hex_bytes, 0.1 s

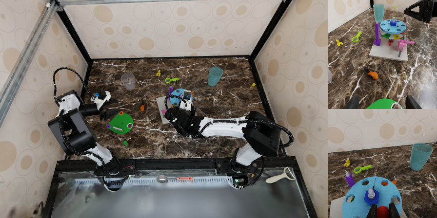R 94 748 450, 15 26 96, 99 0 -15, 17. L -251 742 415, 85 38 36, 40 0 -92, 58. Camera 923, -2 88 47, 100 2 0

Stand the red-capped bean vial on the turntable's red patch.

7E080180980180F829FFF8008008008008008005EE
